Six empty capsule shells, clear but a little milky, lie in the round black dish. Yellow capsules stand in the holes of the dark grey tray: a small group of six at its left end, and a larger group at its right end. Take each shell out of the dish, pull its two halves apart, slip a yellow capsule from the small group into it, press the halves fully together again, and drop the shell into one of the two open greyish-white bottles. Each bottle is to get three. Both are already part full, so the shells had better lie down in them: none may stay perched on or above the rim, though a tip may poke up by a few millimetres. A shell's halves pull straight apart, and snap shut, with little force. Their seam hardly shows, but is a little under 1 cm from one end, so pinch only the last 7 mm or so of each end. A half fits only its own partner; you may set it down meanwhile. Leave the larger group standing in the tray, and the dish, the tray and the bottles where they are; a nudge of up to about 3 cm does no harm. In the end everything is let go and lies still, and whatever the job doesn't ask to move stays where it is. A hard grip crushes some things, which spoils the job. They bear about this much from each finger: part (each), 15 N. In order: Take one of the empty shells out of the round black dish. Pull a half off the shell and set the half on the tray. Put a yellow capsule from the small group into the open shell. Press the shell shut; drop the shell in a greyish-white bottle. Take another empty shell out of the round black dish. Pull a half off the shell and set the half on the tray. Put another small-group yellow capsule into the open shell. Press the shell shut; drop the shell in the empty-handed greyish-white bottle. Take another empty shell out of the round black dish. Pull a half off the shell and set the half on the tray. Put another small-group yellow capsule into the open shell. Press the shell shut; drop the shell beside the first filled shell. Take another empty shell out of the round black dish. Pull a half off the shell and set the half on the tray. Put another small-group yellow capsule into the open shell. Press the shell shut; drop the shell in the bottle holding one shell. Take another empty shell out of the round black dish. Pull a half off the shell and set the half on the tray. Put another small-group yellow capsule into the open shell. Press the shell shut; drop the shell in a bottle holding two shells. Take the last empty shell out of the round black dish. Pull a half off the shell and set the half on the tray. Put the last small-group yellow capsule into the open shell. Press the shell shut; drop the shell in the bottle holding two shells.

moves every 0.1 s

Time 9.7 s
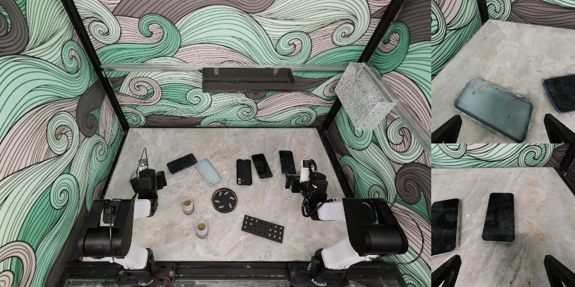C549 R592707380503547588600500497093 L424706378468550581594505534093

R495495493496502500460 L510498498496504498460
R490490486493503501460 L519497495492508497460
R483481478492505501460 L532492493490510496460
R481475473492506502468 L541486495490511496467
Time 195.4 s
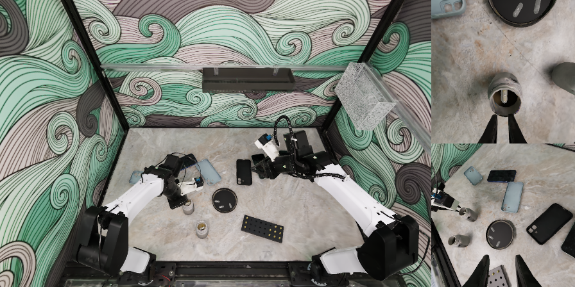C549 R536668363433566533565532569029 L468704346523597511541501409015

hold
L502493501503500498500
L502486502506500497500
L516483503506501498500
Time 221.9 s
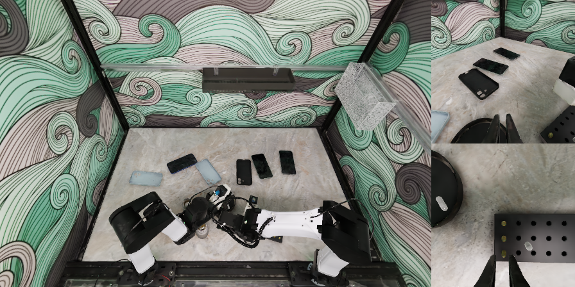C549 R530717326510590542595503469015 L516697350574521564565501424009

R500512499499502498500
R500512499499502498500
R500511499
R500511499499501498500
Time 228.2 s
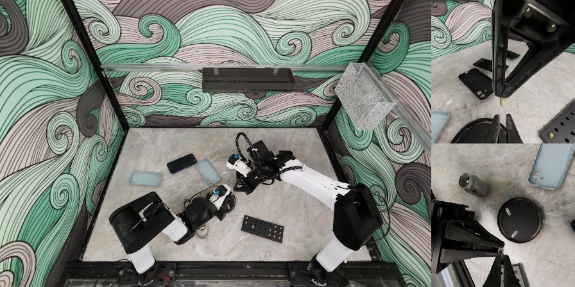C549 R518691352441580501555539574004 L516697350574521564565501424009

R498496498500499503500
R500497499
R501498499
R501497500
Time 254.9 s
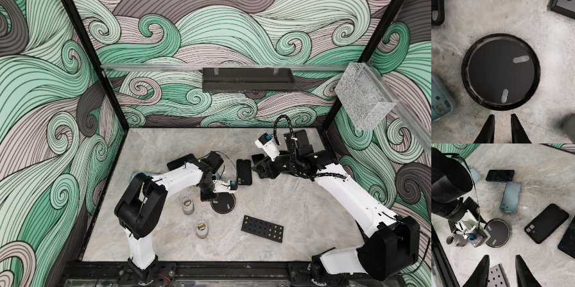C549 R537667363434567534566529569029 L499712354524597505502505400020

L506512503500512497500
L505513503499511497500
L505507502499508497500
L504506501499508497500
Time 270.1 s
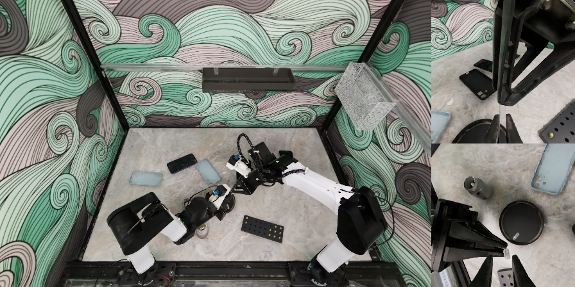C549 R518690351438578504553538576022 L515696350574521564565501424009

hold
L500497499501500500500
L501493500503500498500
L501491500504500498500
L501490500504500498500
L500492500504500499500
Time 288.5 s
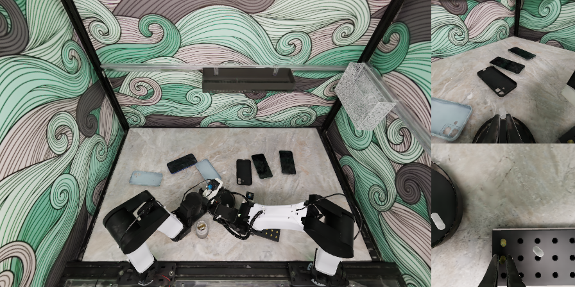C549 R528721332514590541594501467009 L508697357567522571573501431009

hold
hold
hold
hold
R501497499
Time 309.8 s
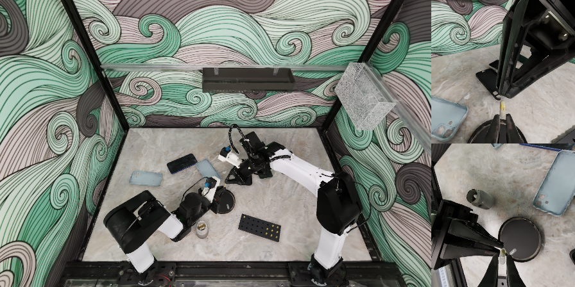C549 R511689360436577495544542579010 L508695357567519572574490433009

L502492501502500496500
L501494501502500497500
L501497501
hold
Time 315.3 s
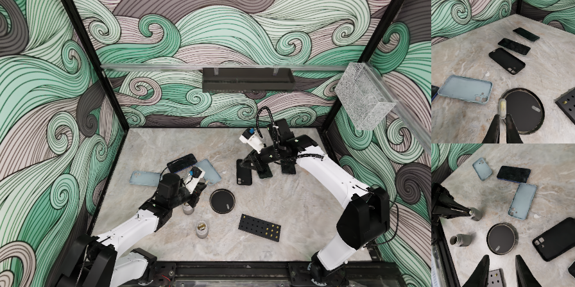C549 R526669369431570519554533578029 L489690357566544561569496428009

R510491509503503501500 L465530467476516526500
R505491506503502501500 L464533463475516526500
R503491504503501501500 L464532461476516525500
R503491504503501501500 L467530462477515522500
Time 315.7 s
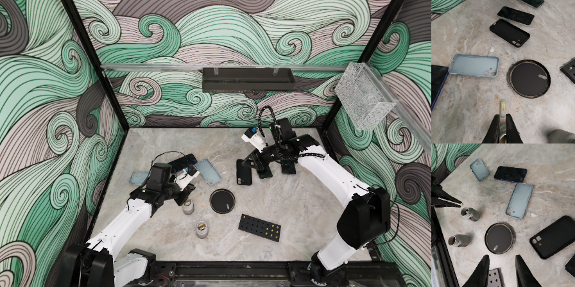C549 R527670370431570520556533576029 L476691355556568547562503422009

R503491504503501501500 L475528464479513517500
R503491504503501501500 L480529466480512516500
R502491504503501501500 L484528470482510515500
R501491503503501501500 L485526475484509514500
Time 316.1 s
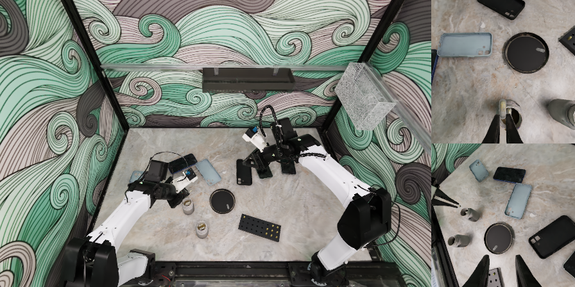C549 R528669370431569521556533576029 L471695350550580534554503416009

R500493503 L486523478486506512500
R500494503 L488522481486506513500
R500496503 L491521483486506515500
R500497503 L493521484485506516500
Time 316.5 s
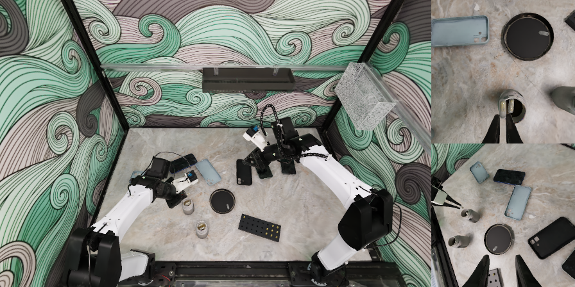C549 R528668371431569522556532576029 L469699350542586528550504413009

R499499502 L494519482487505514500
R499499502 L494518481486506517500
L493517481485506520500
L493515482486505517500
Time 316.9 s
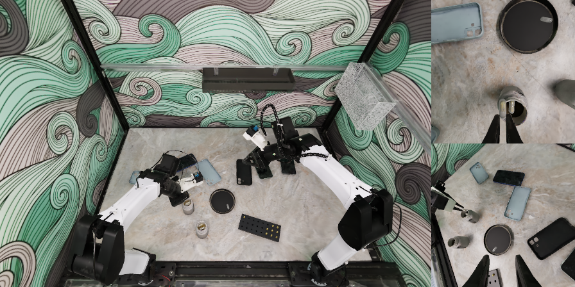C549 R528667371431569523556531577029 L471701351532592522544506410009

L490514481487503512500
L488513479488501509500
L490512480489501507500
L492511481489501505500
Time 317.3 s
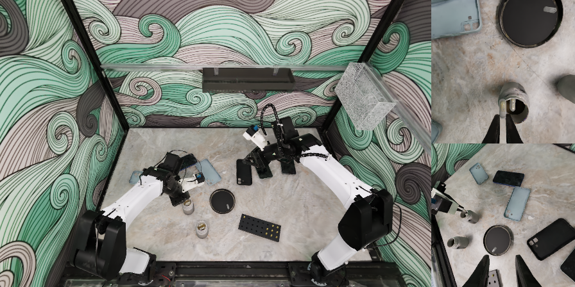C549 R528667371431568523556531577029 L470702350527594520543507410009

L492511481489501505500
L494509483490501504500
L495506486493501503500
L497503490496501502500
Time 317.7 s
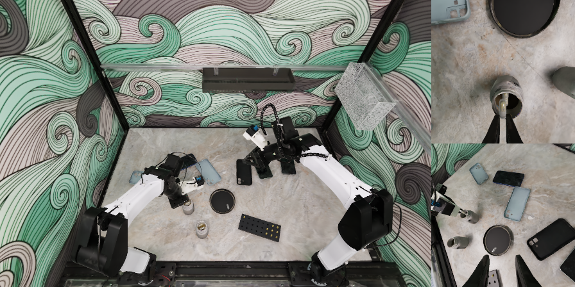C549 R528667371431568523556531577029 L469704347524596514542502409009

L498501494
L499501497
hold
hold
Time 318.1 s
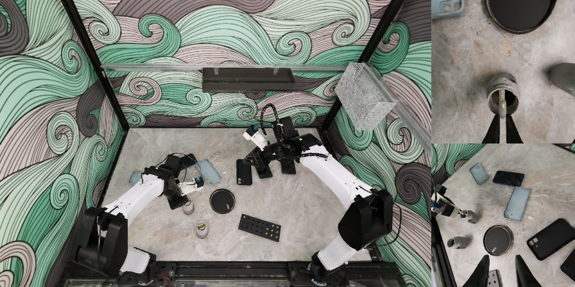C549 R528667371431568523556531577029 L468704346523597511542501409009

hold
L501500498
L502501497
L503501496
L502501495
L501501496
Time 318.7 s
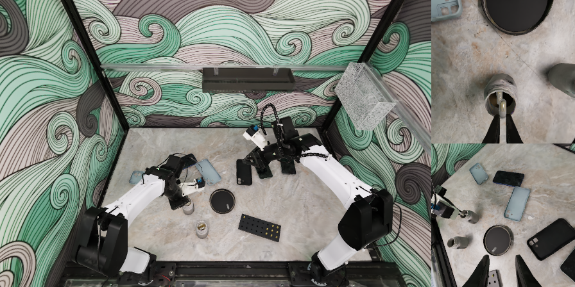C549 R528667371431568523556531577029 L469704345523597511540501408009

L500501497
L499502496
L499502497
L499502497
L500501498
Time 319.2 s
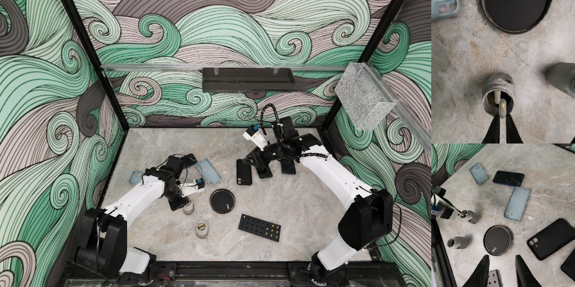C549 R528667371431568523556531577029 L469704344523597511540501409009

hold
hold
hold
hold
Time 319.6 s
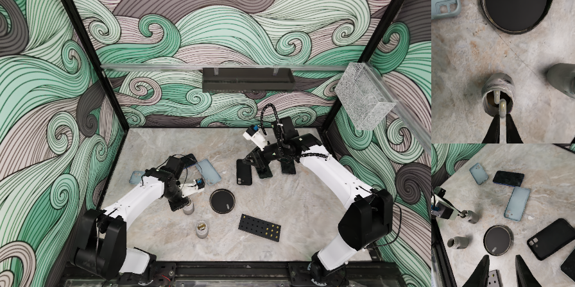C549 R528667371431568523556531577029 L469704344523597512541501409009

hold
hold
L500500500499500500512
L499500500499500500512
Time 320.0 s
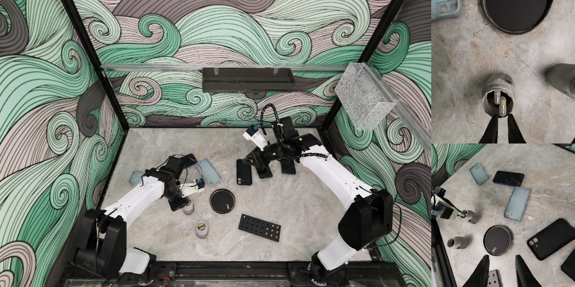C549 R528667371431568523556531577029 L469704344523597512541501409017

L500500500500500500508
hold
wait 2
L500493501503500499500
L500486502506500498500
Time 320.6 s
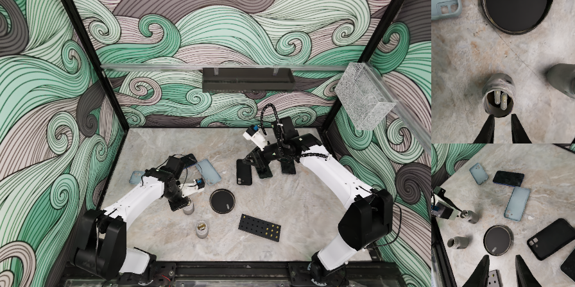C549 R528667371431568523556531577029 L469704344523597512541501409021

L509484503505508498500
L519487504503516500500
L527492505500523502500
L531494506499526502500
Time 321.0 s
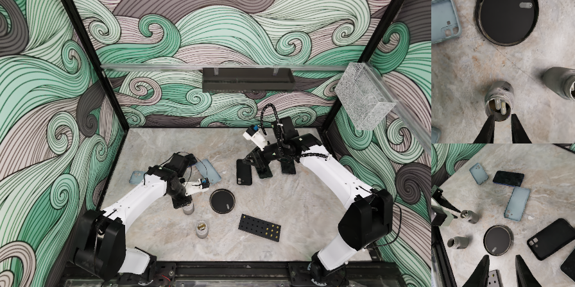C549 R528667371431568523556531577029 L474700346525596513528506404021

L530497505499527502500
L529499504499528502500
L530501503499529502500
L531502503499529502500
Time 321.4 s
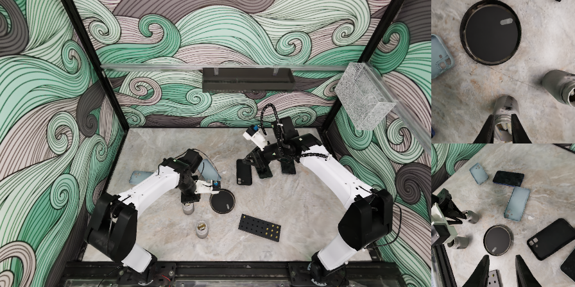C549 R528667371431568523556531577029 L482700347524597507505506400021

L531504503499529501500
L530504503499529501500
L530505503499529502500
L530505502499529502500
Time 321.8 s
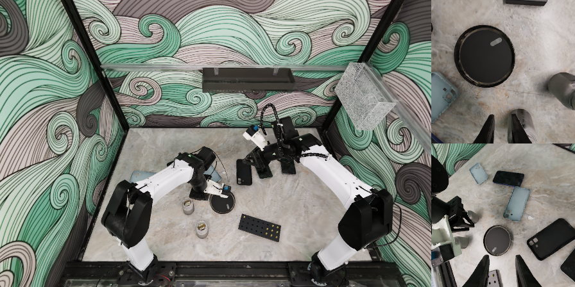C549 R528667371431568523556531577029 L493702349522598500474506404021

L530506501499529502500
L528508501499529502500
L527509502499529503500
L526510502499529503500
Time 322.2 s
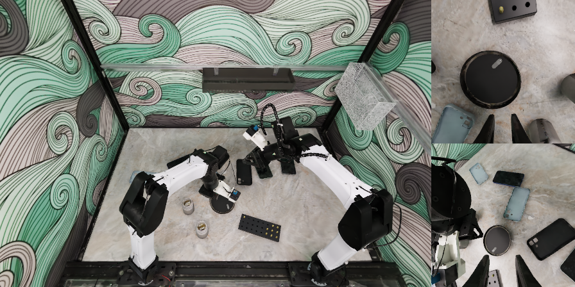C549 R528667371431568523556531577029 L501704351520598496451507413021

L525512501499529503500
L524514500500529504500
L514511499499521503500
L505507498499513503500
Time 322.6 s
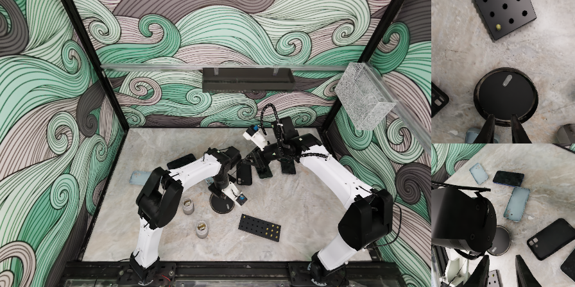C549 R528667371431568523556531577029 L511707352517598493429507430021

L498503497498507502500
L497502498498504502500
L498502499498502502500
L499501499498502502500
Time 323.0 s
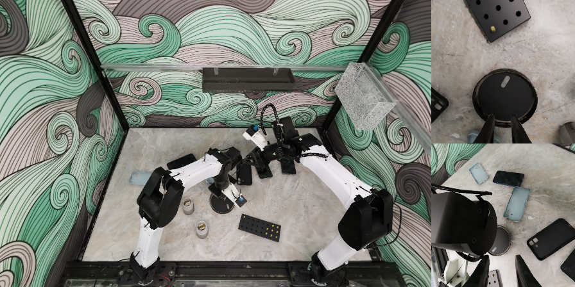C549 R528667371431568523556531577029 L510707351516598492426507433021

L499502499
L498503499
L498503498
hold
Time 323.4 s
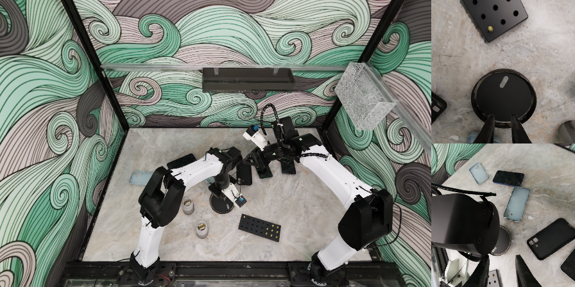C549 R528667371431568523556531576029 L510708351515598490425505434021

hold
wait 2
R509500506500502501500 L502504500501506500500
R518500512500505501500 L504507500501512501500
R528500518500508501500 L507511501502516501500
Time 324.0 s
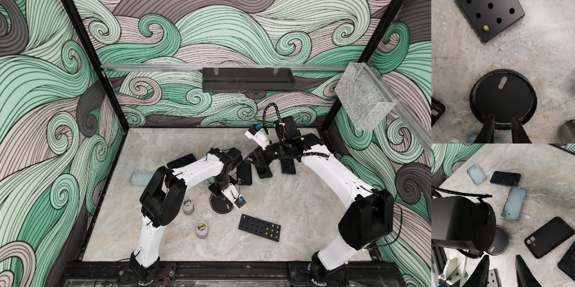C549 R530667372431568524558531575029 L510709351514598490423504436021

R530500519500509501500 L508512501502516501500
R525500515500507501500 L508511499502515500500
R520500511500506501500 L507510500502514500500
R516500509500504500500 L507509502503514499500
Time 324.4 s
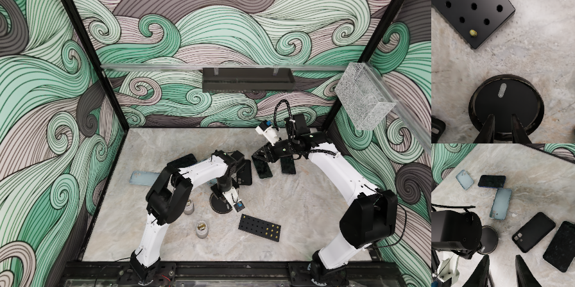C549 R540667378434568532566531569029 L511714351510599488414502449021

R514500508500504501500 L507509503503512499500
R513500507500503501500 L507508502503511499500
R510500505500503500500 L506508502503511499500
R508500504 L505508502503512499500
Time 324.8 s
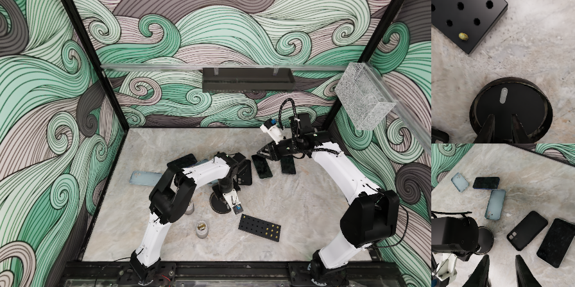C549 R543667380435568534568531566029 L512716351508599488409503458021

R507500503500502500500 L504508502503513499500
R507500503 L503507502502511499500
R506500502 L503507501502508499500
R504500501 L502506500501505499500
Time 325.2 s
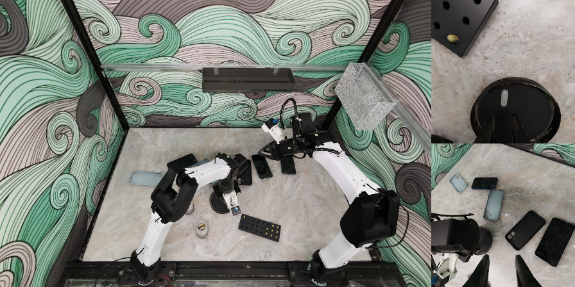C549 R545667381436568535569531565029 L512719351508599489405504468021

R503500501 L502505500
R503500501 L501504499
R502500501 L501504498
R502500501 L501503498
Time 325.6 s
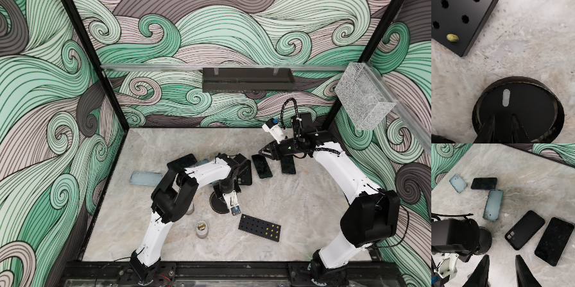C549 R545667381436568535569531565029 L513719352508599489405504469021

L501503498
L500503498
L500503497
L499503497
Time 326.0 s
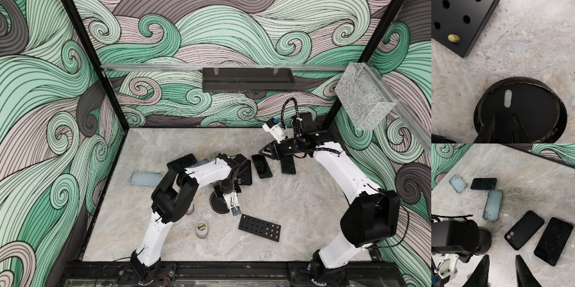C549 R545667381436568536569531565029 L513719352508599489405505470021

L498502498
hold
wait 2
L500503499
L500505498499500501500
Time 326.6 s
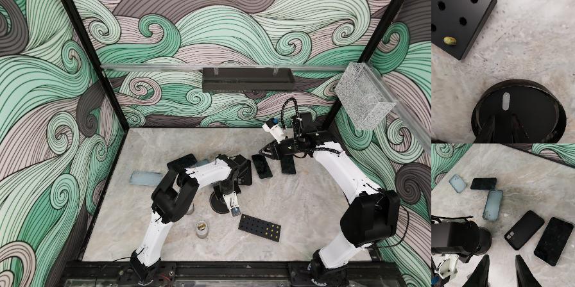C549 R545667381436568535569531565029 L513720351508599489405504470021

L500508497498500502500
L499509497498500502500
L499508498498500502500
L500504499
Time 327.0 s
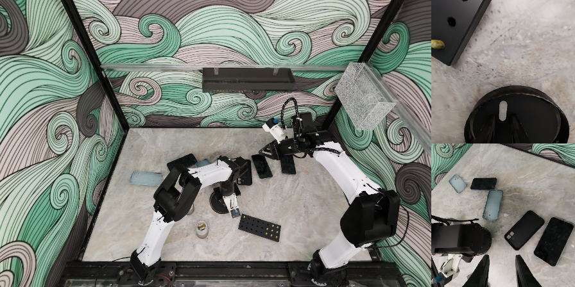C549 R545667381436568535569531565029 L512723350506599487405502470021

hold
hold
hold
hold
L501499500500499500488
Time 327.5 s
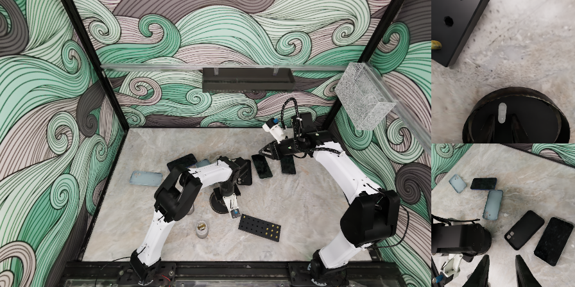C549 R545667381436568535569531565029 L512723350506599486405501470018

L501499500500499500488
L501499500500500500493
hold
hold
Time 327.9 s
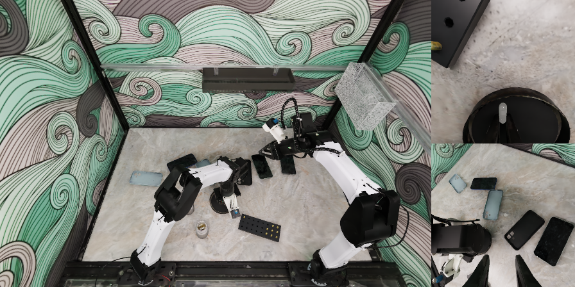C549 R545667381436568535569531565030 L512723350506599486405501470010

hold
L501494502501500499500
L502490503502500498500
L503486503503500498500
L504482504504500497500
L503479504500493496500
L503476504496486494500
L502474504492480492500
L502474503489477491500
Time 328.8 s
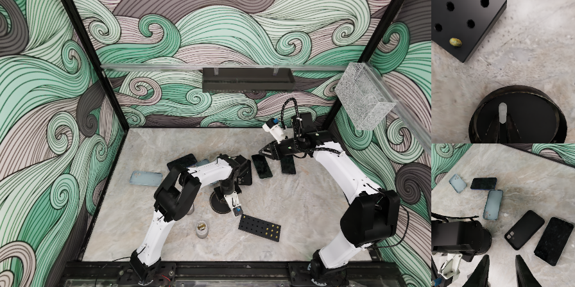C549 R545667381436568535569531565029 L513721350509598483408502460010

L500474502488475490500
L502474501488474489500
L503474499488474488500
L504473498489475486500
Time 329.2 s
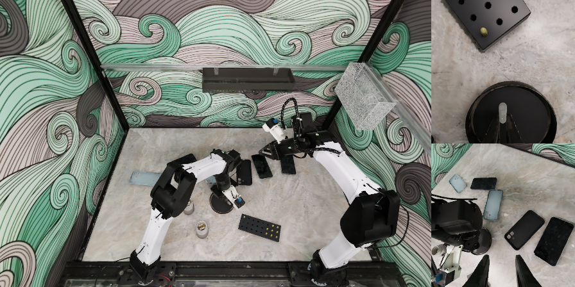C549 R545667381436568535569531565029 L513718352520595476421501439010

L503472498490475485500
L504472499491475484500
L506472501492474483500
L507473503492474483500
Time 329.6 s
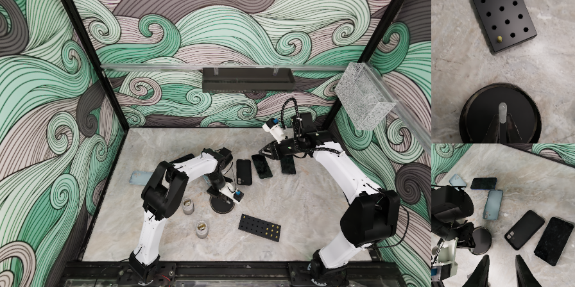C549 R545667381436568535569531565029 L511715351532591473435500424010

L508473504493475482500
L509473505495475481500
L508472505496475480500
L509471507497475479500
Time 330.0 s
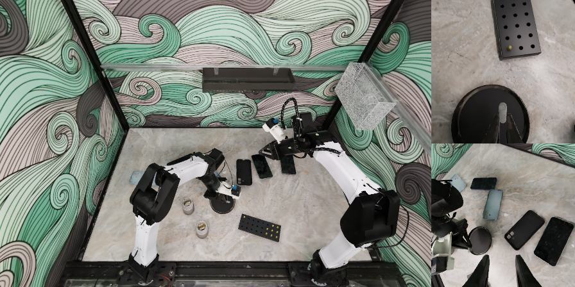C549 R545667381436568535569531565030 L510712349549584476459498409010

L510470510499475478500
L510470511500475478500
L510469512501475478500
L510468513502475477500
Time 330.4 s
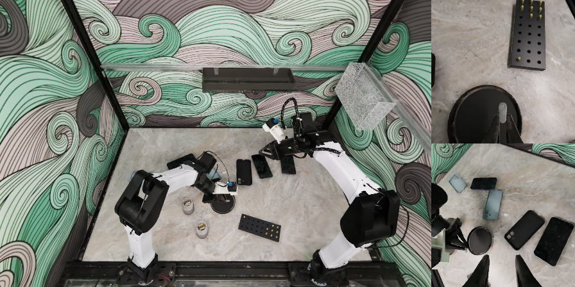C549 R545667381436568535569531565030 L510709348563576487483497401010

R492503494499497499492 L510467515504475477500
R485507489498494498492 L509467516505475476500
R475513482497492497495 L509466518507477477500
R467517477496491496500 L509464519508478477500
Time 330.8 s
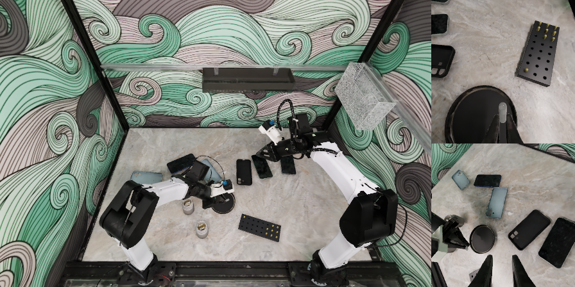C549 R542668379435569532567531567022 L510708348573569501505496400010

R471517479496493496500 L509465520509482480500
R474522478496495495500 L507465520511482481500
R475527478495496494500 L506466520512481482500
R479526482496497495500 L504468518512483484500
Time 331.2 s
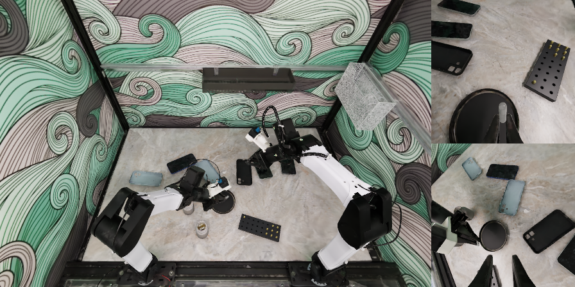C549 R530672371434572522559532574022 L510705349579559517525495403010

R475523482497497495500 L505466518513482484500
R473524483497497495500 L504464520515481484500
R477524485497498495500 L503465519515482485500
R475526484497498494500 L502464520515481484500
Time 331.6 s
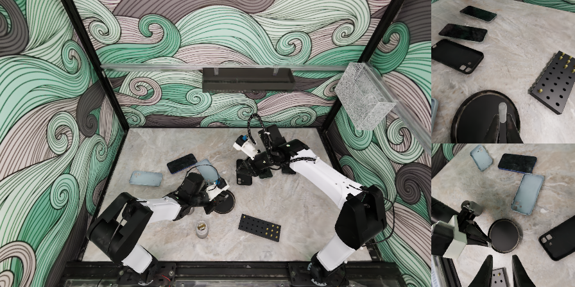C549 R521676364435574515554532578022 L509705350579553531539496408010

R478526486497498494500 L501462521516481483500
R479525488498499495500 L500462519516482484500
R483525490498498495500 L500460519517482483500
R487523494498498495500 L500459520518482484500
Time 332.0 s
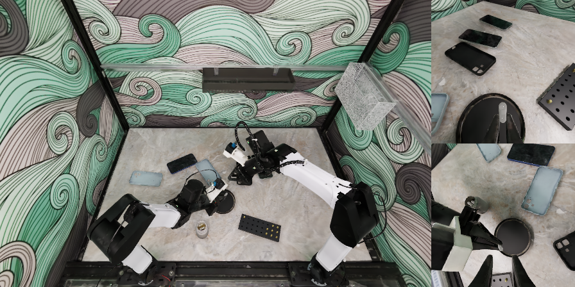C549 R514682360437577509551532580022 L509704352576546546553497415010

R490521496498498495500 L499460519517483484500
R493517498499499495500 L498463517516485486500
R494511499500498496500 L497468516515486487500
R494507501501497496500 L497473514514487487500
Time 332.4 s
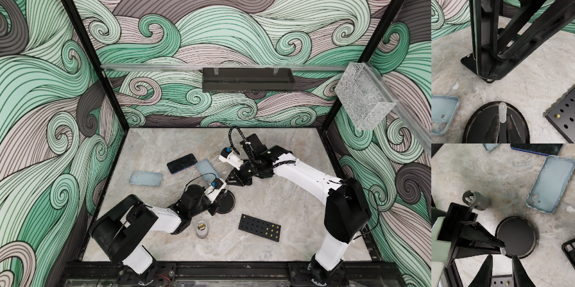C549 R511687359439579505550533580022 L509701354572538557562500422010

R495508501501496496500 L497475514513487487500
R497508499500496496500 L497473513513489488500
R499509496500497496500 L497471512513490488500
R499507496500498497500 L497473511513490488500
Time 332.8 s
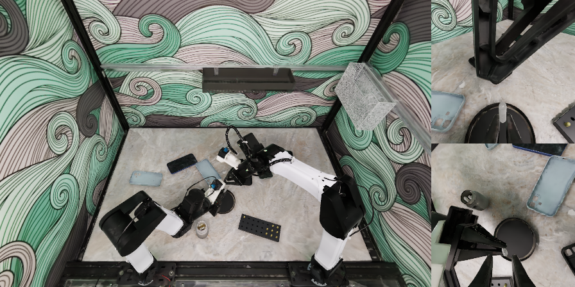C549 R510688360440580503548533582022 L508703356568534565569501427009

R498506496 L498476509512492489500
R499505497 L498475508511494490500
R500505498 L498470508511495490500
R500505498 L499468507511496491500
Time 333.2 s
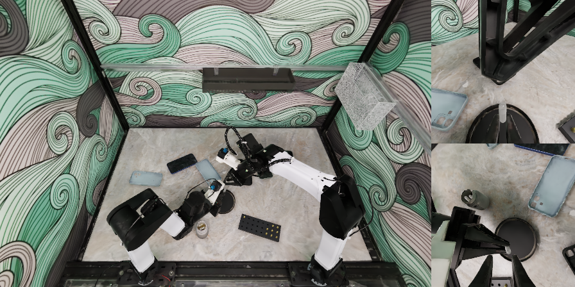C549 R509688359440580503547533582022 L508704356566532568571501430009

R500505498 L499471505510497491500
R500505498 L499473504509498492500
R500504499 L500474504508498492500
R501504499 L501477504507499493500
